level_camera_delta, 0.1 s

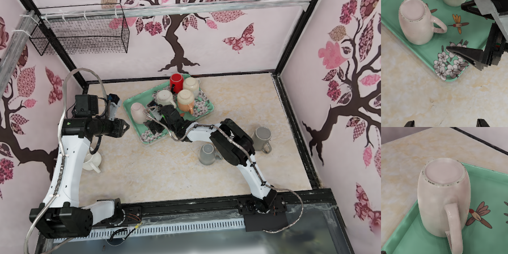R -200 855 542, -74 41 54, 59 0 80, 92. L -288 712 412, 24 83 51, 95 -10 -29, 45. Camera 956, -2 87 49, 100 2 0

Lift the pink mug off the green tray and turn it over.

R488500507502503503501 L500500500500500500501
